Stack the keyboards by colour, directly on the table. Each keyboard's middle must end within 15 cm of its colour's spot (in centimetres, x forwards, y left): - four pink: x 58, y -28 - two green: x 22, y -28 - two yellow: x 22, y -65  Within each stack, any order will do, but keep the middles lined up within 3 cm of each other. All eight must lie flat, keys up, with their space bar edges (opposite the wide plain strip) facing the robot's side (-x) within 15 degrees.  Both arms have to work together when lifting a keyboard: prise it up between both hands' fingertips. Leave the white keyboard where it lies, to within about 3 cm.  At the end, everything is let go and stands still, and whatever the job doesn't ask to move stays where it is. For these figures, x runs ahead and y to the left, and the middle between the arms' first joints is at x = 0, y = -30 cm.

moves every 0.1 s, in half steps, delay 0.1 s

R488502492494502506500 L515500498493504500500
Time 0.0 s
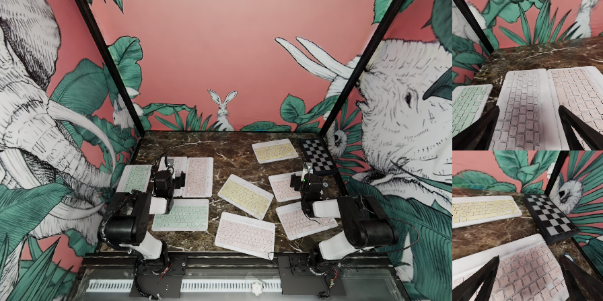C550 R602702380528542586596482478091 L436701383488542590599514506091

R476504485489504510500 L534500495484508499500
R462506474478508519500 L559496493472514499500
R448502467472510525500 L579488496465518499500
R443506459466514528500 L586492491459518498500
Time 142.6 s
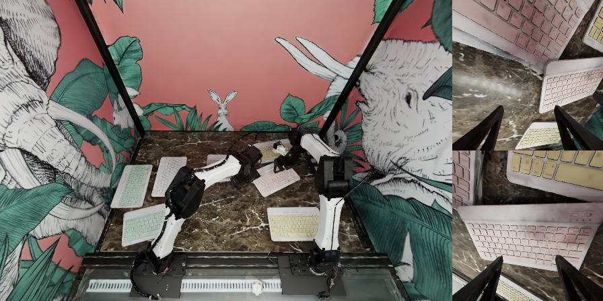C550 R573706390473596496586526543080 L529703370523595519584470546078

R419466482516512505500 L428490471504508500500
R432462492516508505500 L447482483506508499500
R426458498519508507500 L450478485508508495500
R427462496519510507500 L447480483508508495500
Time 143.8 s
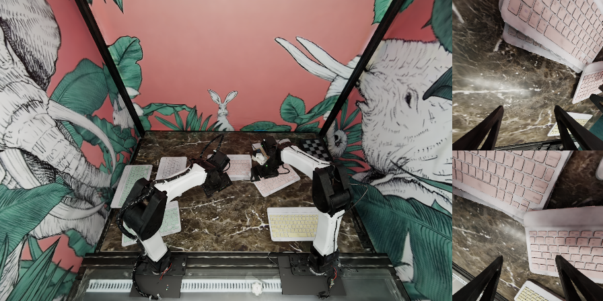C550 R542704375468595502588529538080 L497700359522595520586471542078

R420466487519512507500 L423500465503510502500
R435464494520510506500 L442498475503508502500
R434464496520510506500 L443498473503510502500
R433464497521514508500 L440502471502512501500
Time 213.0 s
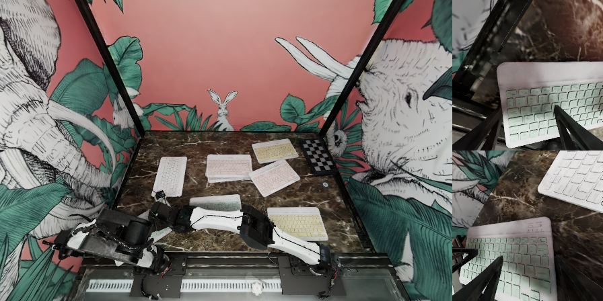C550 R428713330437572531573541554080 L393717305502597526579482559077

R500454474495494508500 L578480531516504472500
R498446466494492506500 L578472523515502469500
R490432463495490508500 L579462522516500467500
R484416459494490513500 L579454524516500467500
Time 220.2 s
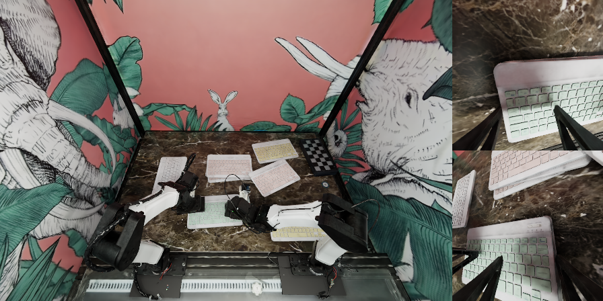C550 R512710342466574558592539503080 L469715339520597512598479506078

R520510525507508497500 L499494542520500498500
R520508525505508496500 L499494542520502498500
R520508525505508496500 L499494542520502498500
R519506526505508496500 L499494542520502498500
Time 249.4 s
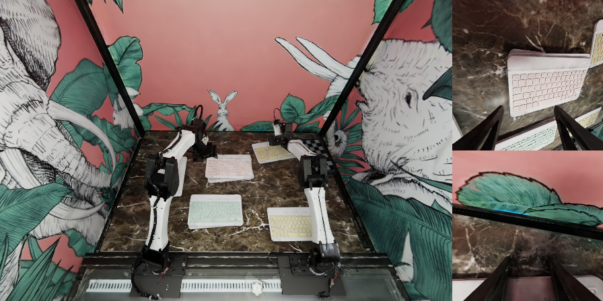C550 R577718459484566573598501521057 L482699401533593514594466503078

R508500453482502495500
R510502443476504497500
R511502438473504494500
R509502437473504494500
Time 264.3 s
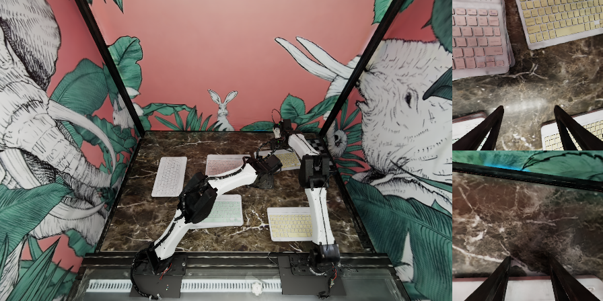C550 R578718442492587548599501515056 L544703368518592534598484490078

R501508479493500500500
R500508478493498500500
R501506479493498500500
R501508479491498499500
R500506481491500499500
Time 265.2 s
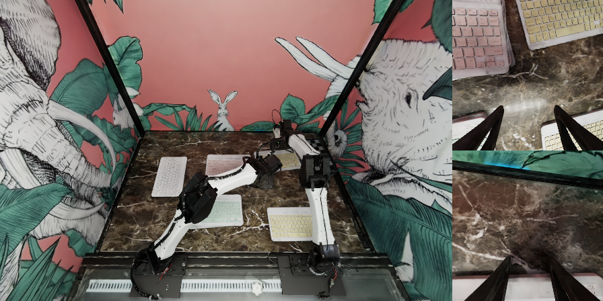C550 R578718441492587548599501515056 L544703368518592534598484490078

R499504494
R499504494
R499504494
R500504496
R499504497
R499504497
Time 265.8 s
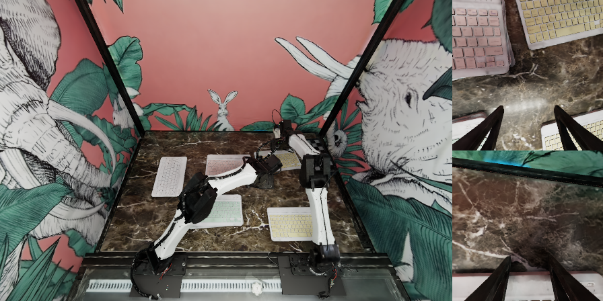C550 R578718440492588547599501515056 L544703368518592534598484490078

R499504497
R498504499
R500504500
hold
hold
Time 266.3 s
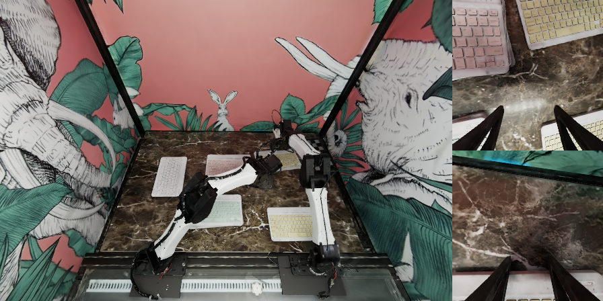C550 R578718440492588547599501516056 L544703368518592534598484490078

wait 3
R500500496
R501498491
R504498479496502500500
R504498467491502499500
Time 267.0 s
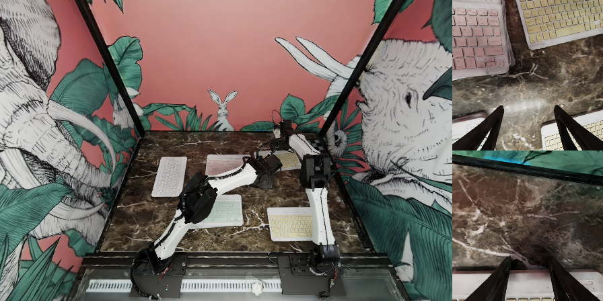C550 R578718439492588546599501516056 L544703368518592534598484490078

R507498455487504499500
R509498444483506496500
R512498437481506497500
R512498437479508496500
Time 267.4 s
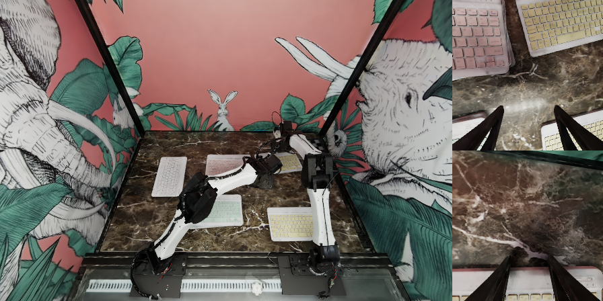C550 R578718433493591541599501516056 L544703368518592534598484490078

R513496442482508498500
R512496448485508498500
R511492457491506499500
R509488468497506498500
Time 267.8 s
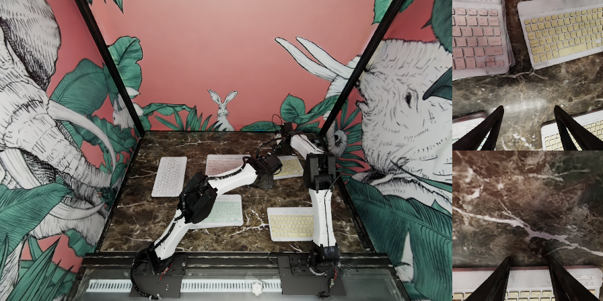C550 R579718426494594534599501514056 L544703368518592534598484490078

R508486472500506500500
R508486477503508499500
R507486474500508500500
R507486471500508500500
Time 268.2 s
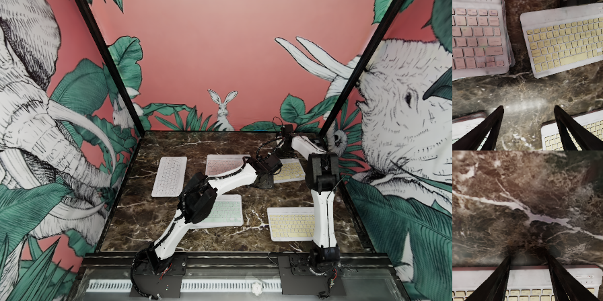C550 R580718420495595530599501513056 L544703368518592534598484490078

R507486471500508500500
R506486468500508500500
R505486470503508499500
R505486470503508499500
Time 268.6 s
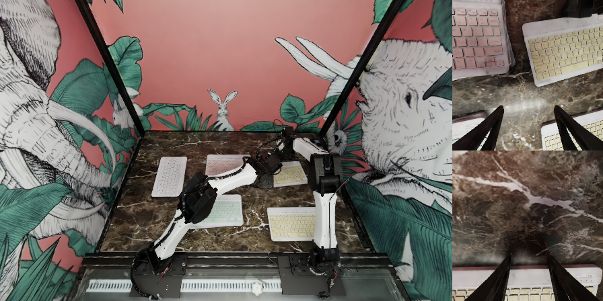C550 R580718414496596527599501512056 L544703368518592534598484490078

R504488467502508501500
R506488468502508501500
R505488465502508501500
R505490465502508501500
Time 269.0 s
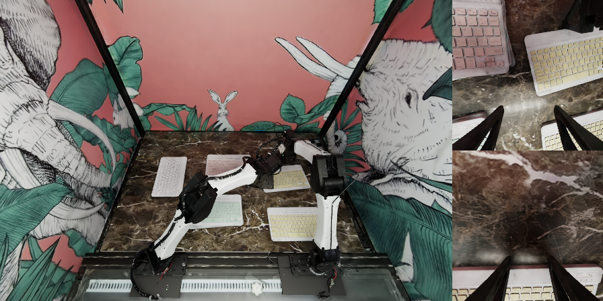C550 R581718407497597524599500511056 L544703368518592534598484490078

R504490464502508501500
R504490464502508501500
R505492463500508500500
R503492462500508500500
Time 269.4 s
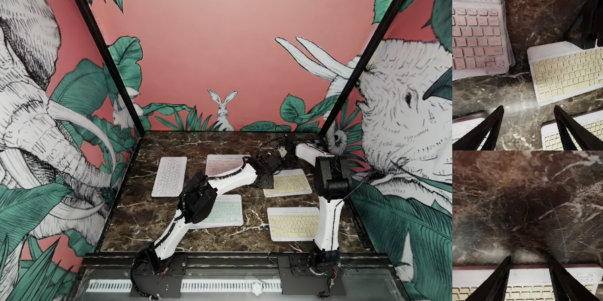C550 R581718400497598521600501510056 L544703368518592534598484490078

R505496463497508501500
R506498461496506500500
R504490490502506501500
R501484517507506500500
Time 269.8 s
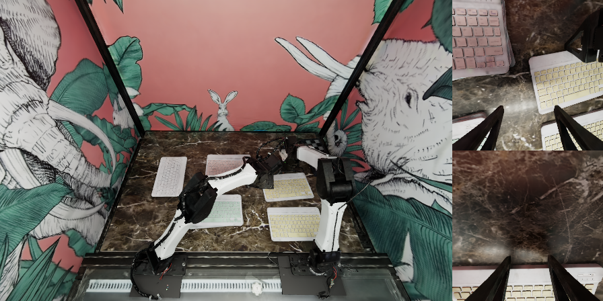C550 R581718394498598519600501509056 L544703368518592534598484490078

R505468518508506503500
R510454514507504504500
R527444498502504508505 L510504504500496500500
R544434483500504514505 L518510505499494497500
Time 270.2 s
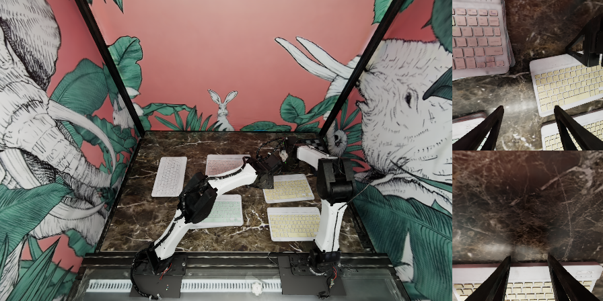C550 R582718392498599515600501509057 L544703368518592534598484490078

R541436491503504514500 L516512505499494497500
R548438483504504517508 L517522504498488499500
R548448476503502518508 L525524506498486496500
R549454472502500520500 L532524506498484496500
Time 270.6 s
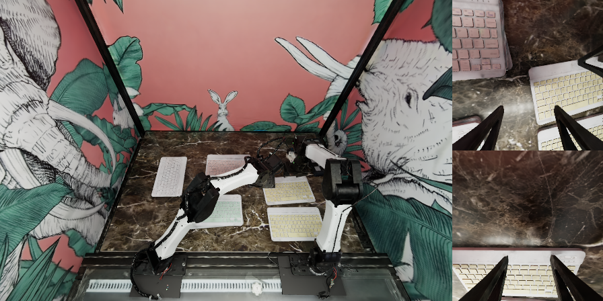C550 R589714385494600506600506507066 L547704370519592536598482493078

R548462469502500520506 L529524502498484496500
R542468475503500518506 L523522501498486499500
R531472482504498517500 L515520498498486499500
R524472489508498514500 L512516500497488501500
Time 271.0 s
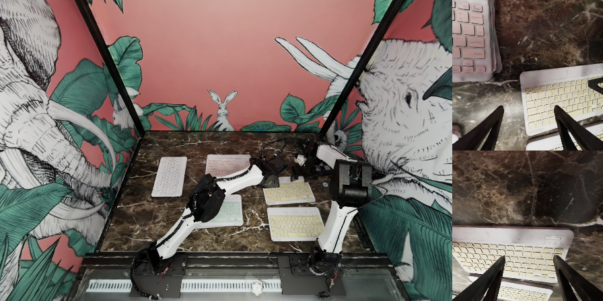C550 R597712377486599497599514505073 L552707372519591537598479500078

R520472498510498511500 L507514497497490501500
R518476502511500509500 L506512499497492501500
R516476508513502509500 L502514494497494501500
R515480510515502507500 L503514495497494501500
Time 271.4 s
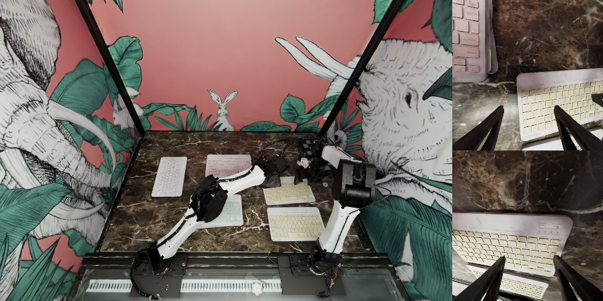C550 R600712373481598492598519506073 L554708372519591538598478504078

R515480510513502506500 L505514496497494501500
R517480511513504506500 L507514497
R519480512513504506500 L505514496
R515482514514504504500 L502512494
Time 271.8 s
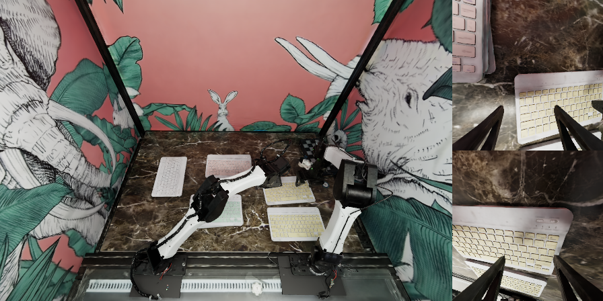C550 R601713371479597490597521506073 L555709373519591538597477506078

R511482516514504504500 L500510493
R506482520515504502500 L500508493
R505482522515504502500 L498508492
R507482523515504502500 L497510493
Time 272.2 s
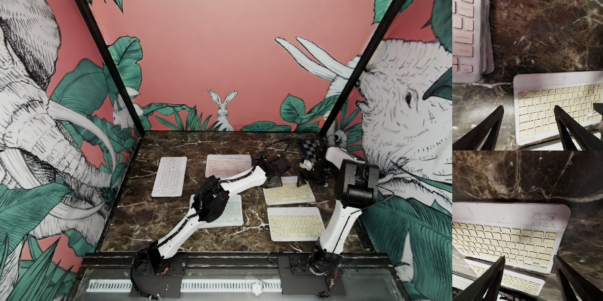C550 R602713370478597490597522506073 L556709373519591538597477506078

R507482523515504502500 L497510493
R508482521516504501500 L498508496
R506484520514504500500 L498504499
R504488517512502500500
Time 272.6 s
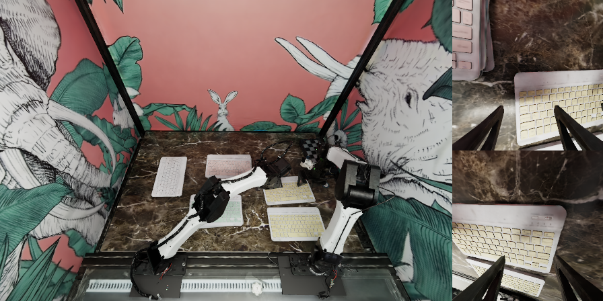C550 R603711371477597493597523506073 L555711372517591537597479507078

R501496510507502500500 L502496501
R501502506 L502496501
hold
hold
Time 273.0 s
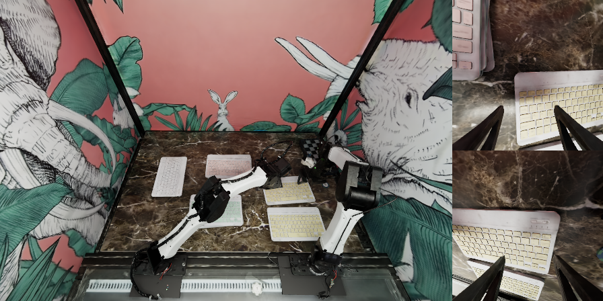C550 R603710373477597497597523507073 L555711372517591537597479507078

hold
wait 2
R519508493498498499500 L511500490511494498500
R535514489501496498500 L520500484520488498500
R536514488 L521502482521490497500
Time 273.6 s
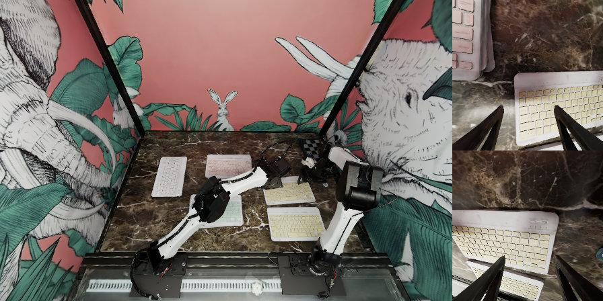C550 R604711373477597498597523506073 L556711372517591539597479508078

R521520492 L515502488514494497500
R504520500501494498500 L504506500508496495500
R498520503 L497500512503496495500
R494522501 L494506513
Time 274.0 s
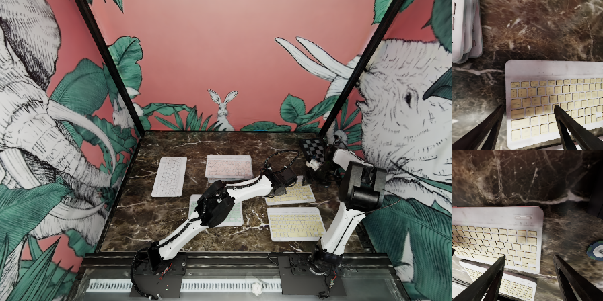C550 R608712371477597499597523505073 L559714367516588544598479507078

R493526500 L492506512
R492526497496494500500 L491510511
R489526495496494500500 L492514509499498502500
R486526496494494501500 L495514508
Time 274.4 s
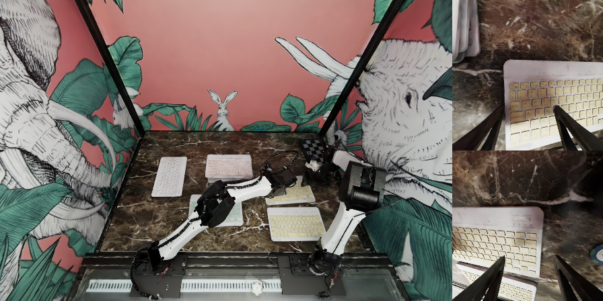C550 R608714371477597500597523505073 L560715367517588544597478507078

R483524494494494501500 L499512509
R480522494494496501500 L502510511
R482520495494496501500 L502506511
R485516498494496501500 L497506508
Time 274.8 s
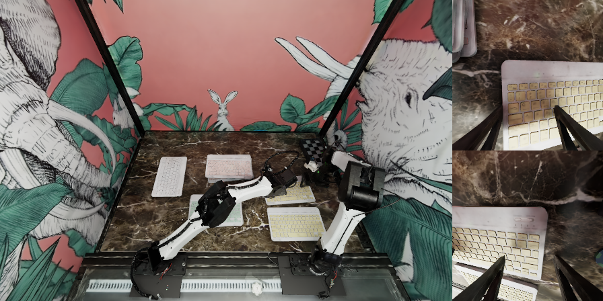C550 R607715371477597499597523506073 L561716367516588544597478507078

R489514498 L494506506
R491514499 L494506506
R491514499 L494506506
R491514499 L494506506
R492514497 L495506504
R494512498 L495506504
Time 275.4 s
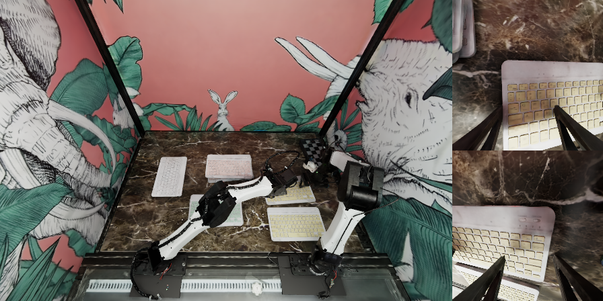C550 R606716371477597498597523507073 L561716368516588544597478507078

R498508499 L495506504
R500504500 L495506504
R500504500 L495506504
R500504500 L495504504
R500504500 L495506504
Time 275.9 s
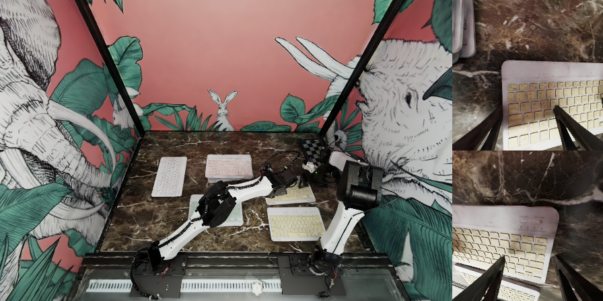C550 R605716370477597497597523507073 L561716368516588545597478508078

R500504500 L497506501
R500504500 L500506496
R500504500 L501506491
R500504500 L503504492
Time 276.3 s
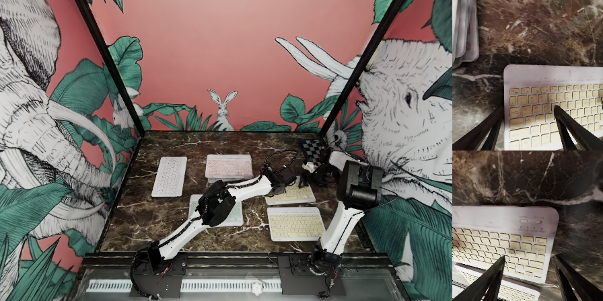C550 R605716371477597497597523506073 L560716369516588545597478509078

R500504500 L502506494
L502504494
R492502497 L510504492498502499500
R485502498499500502500 L519502493499502497500
R479502496498498506500 L526500493500504493500
R471500493497498508500 L533500497501504491500
R467490493498498511500 L537486495501504487500
R463482491499498513500 L545472496504506483500
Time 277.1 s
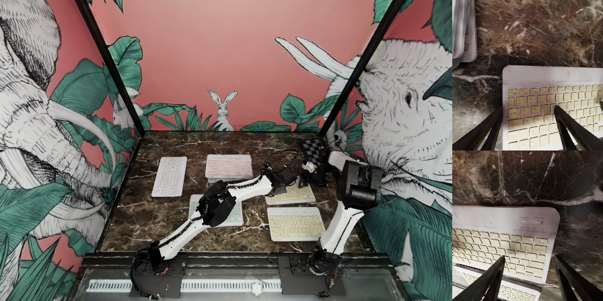C550 R605717371478597496597522506073 L561716370516588545597478509078

R463468488498498515500 L543458492501506484500
R459454483496498517500 L544444490502506482500
R456438476493498519500 L547416485501506479500
R454424468492498521500 L551390483503506476500
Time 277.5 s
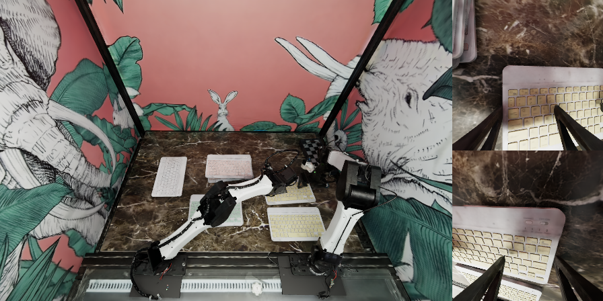C550 R604716370477597495597523507074 L560716369515588544597479509078

R461424468498500518500 L565384484509504468500
R465430466504500517500 L575392484513504461500
R471434453509500515500 L580400461514504459500
R476440442513500513500 L583392441515506458500
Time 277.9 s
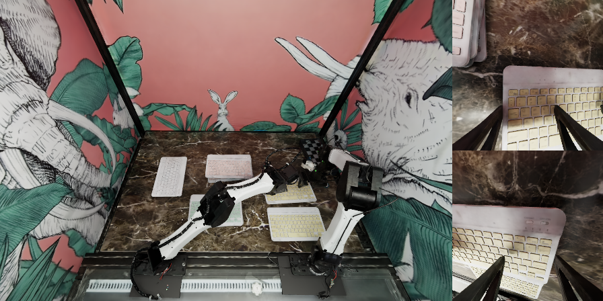C550 R603712369477597494597524507074 L560713368512589543598481511078

R476450452510500514500 L582382453516506456500
R476456475510498514500 L582368476518506452500
R475464494510496514500 L579364503518502450500
R470468491508496514500 L573370511517502451500
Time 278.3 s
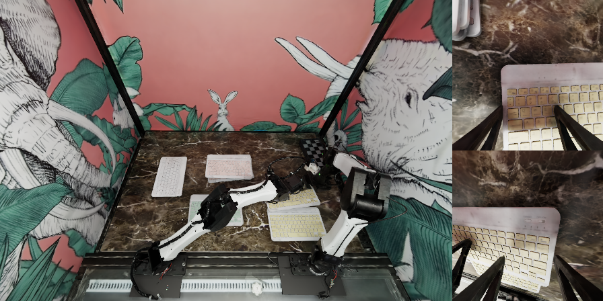C550 R604709363477597497597523506074 L561715360511590542598483509078

R470468488505498515500 L573372511518502452500
R471468486505498515500 L573372511518504452500
R471472456503500514500 L572376484516504453500
R474482426500500514500 L571392455515504455500
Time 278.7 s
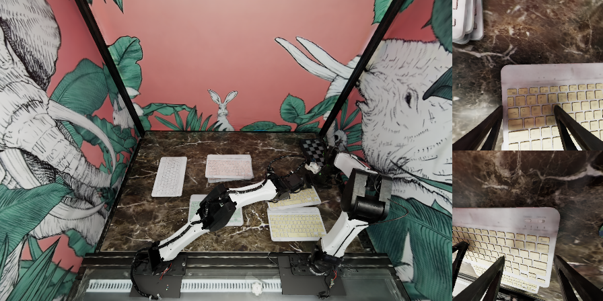C550 R604707363478598500597522508074 L561711360513589544598480510078

R473490423498500515500 L572416451513506461500
R474494426495500516500 L574442443509506463500
R470494424491498518500 L573460445506506464500
R465496409486498517500 L569466440505504465500
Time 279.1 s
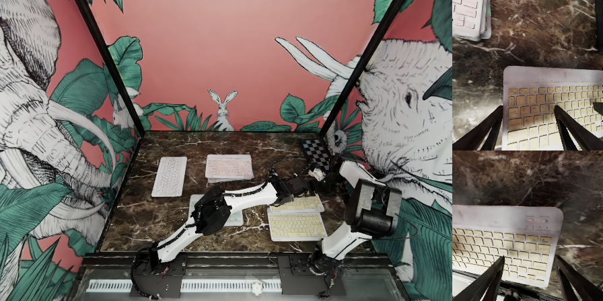C550 R605706352478598501597522506074 L561704352516587546597478508078

R466492400486500517500 L569462433505506465500
R466490393486500517500 L568458430505506465500
R465490399485500519500 L566456438505506463500
R466492405485502519500 L564458441504504464500
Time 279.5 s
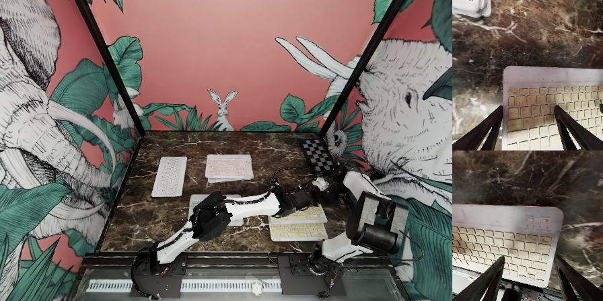C550 R604706340477597500597523504074 L561705341515588545598480506078

R465494409487502520500 L561462442504504467500
R474498436495504516500 L572470454503506466500
R481500462501504513500 L582476460504506464500
R485518483499502513500 L574498481503506466500
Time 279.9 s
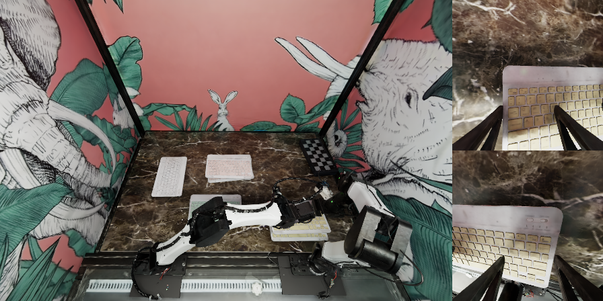C550 R605706331478598501597522503074 L561706331516588544598481503078

R484538492496504514500 L564518496502504471500
R480536494493502515500 L562518504502502471500
R482534491491504513500 L551518506502502478500
R485526490494504510500 L541520507502502482500
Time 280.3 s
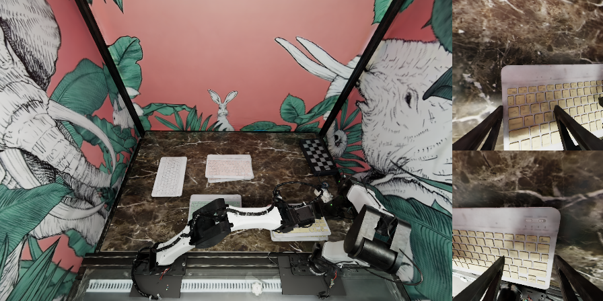C550 R605710330478598501598522502074 L562709329518588543598479502078

R484522488494504510500 L539522506504502483500
R486520484492504509500 L529522507501500487500
R491518485490502508500 L522518507502500489500
R495514485491502506500 L517516506501500491500
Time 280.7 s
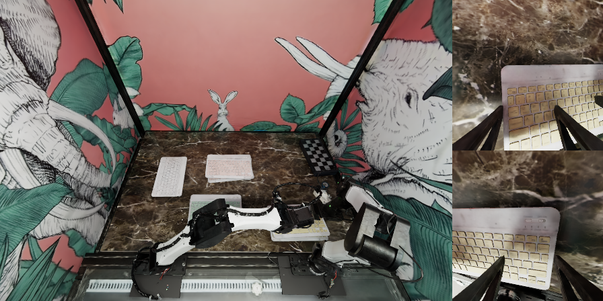C550 R605713330478598501598522502074 L562711329518588543598479502078

R499510487492502505500 L513518506502500494500
R503506488493504503500 L507516507500500496500
R505506489493504503500 L501516506501500498500
R508504491494504501500 L496518507500500500500
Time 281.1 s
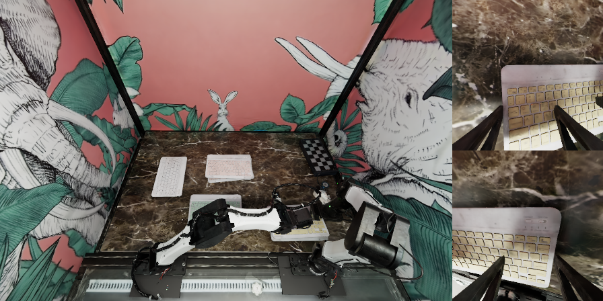C550 R605714330478598501597522502074 L562712329519588543598478502078

R508504491494502501500 L491516506501500503500
R508504491494502501500 L491514506
R508504491493502500500 L490510508
R506504490493502500500 L490510508
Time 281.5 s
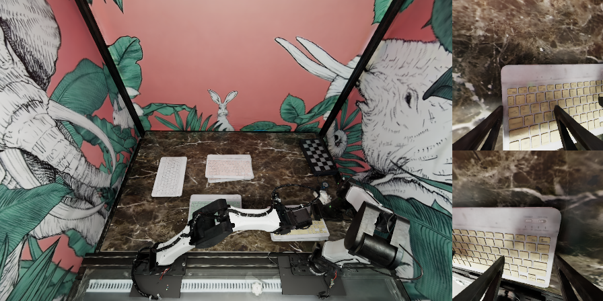C550 R606714330478597501597522503074 L562713329519588543597478502078

R505504492493504500500 L491508506
R508504491493504500500 L491508506
R507504493494502501500 L491508506
R506502494 L491508506
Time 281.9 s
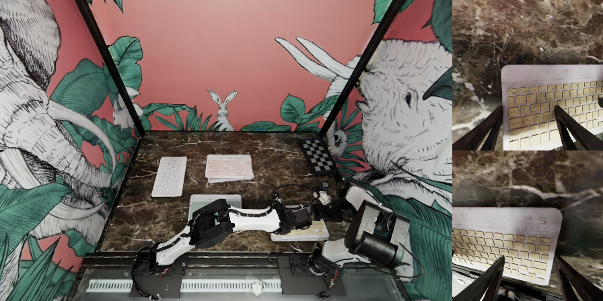C550 R606714329476597499597524502074 L562713329519588543597478502078

R506500499 L493506507
R506498502 L492504505
R505498503 L493504503
R505498503 L493502503
R505498503 L493504503
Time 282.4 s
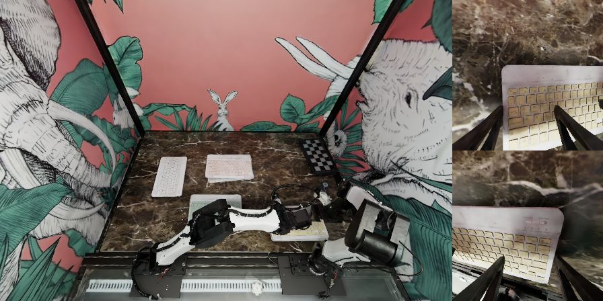C550 R606714328476597498597524501074 L562714329519588543597477502078

R505500503 L494504501
R505500503 L494502501
R505500503 L494504501
R505500503 L494502501
R505500503 L494502501
R505502503 L494502501
R505502503 L494502501
R505500503 L494502501
R511494498499500497500 L483496501
R517488492497498498500 L471488501498500506500
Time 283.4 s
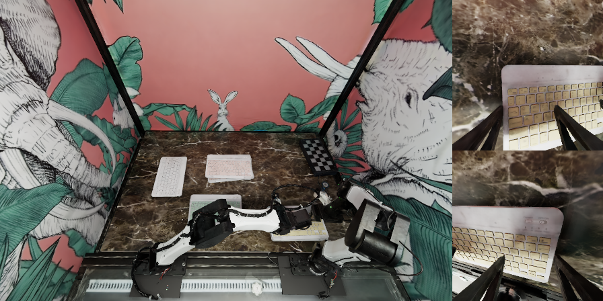C550 R606714328476597498597524501074 L562714329519588543597478502078

R518478495 L471474501
R513470494498500499500 L482454503500498500500
R510456495 L469436500
R510442492 L452426493
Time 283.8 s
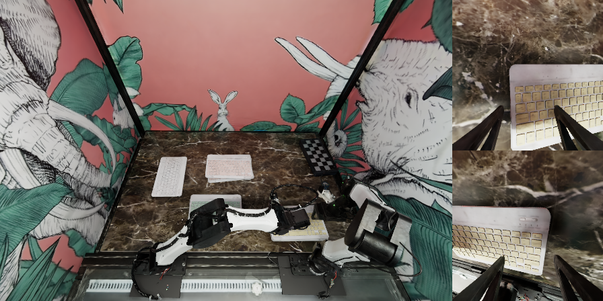C550 R608710329477597498597523501074 L559712328518589543598479501078

R514418490 L428410487
R515402488 L413396480
R511410483 L419408482
R504424479 L428426483
